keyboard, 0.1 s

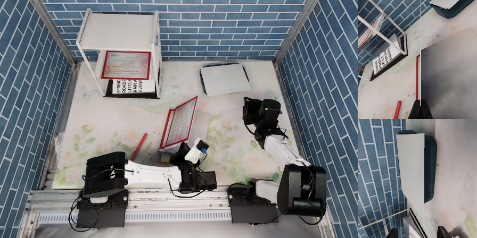R 310 811 503, -15 48 86, 7 88 -47, 40. L 34 811 306, -4 35 94, 79 58 -18, 2. Camera 963, 2 89 46, 100 -2 0

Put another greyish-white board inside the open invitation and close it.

L> x2
